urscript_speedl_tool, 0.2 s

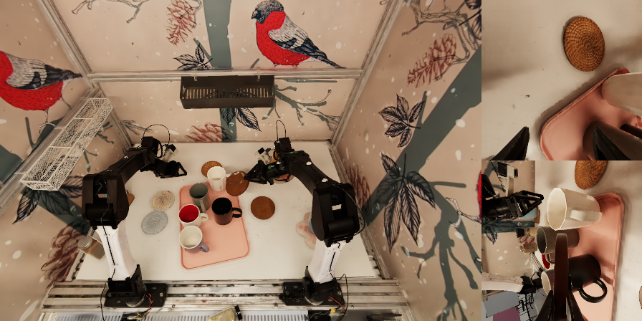R 18 703 500, -85 52 5, 52 85 8, 12. L -290 792 588, 51 83 25, 86 -45 -24, 60. Camera 877, -1 76 65, 100 1 0

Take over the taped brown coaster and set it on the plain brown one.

speedl(in_tool([-0.022, 0.095, -0.044, -0.05, 0.03, 0.14]), a=5) # right
rq_move(230) # right
speedl(in_tool([0.053, 0.004, 0.055, -0.01, 0.03, 0.32]), a=5) # left
rq_move(91) # left
